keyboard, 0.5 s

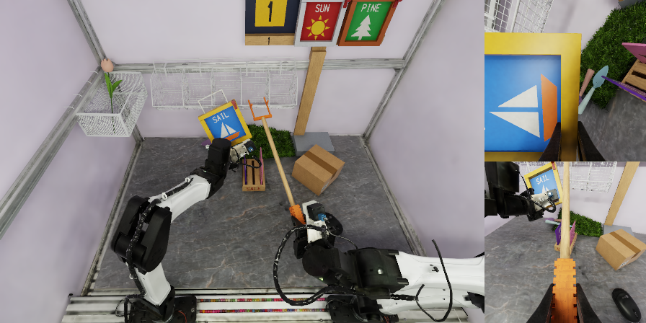R 150 599 291, -29 31 91, 95 1 30, 21. L -54 656 612, 13 35 93, 41 83 -37, 16. Camera 877, 0 77 63, 100 0 0

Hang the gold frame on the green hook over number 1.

R> r1 x21 L> d19 w29 i9 j14 x16
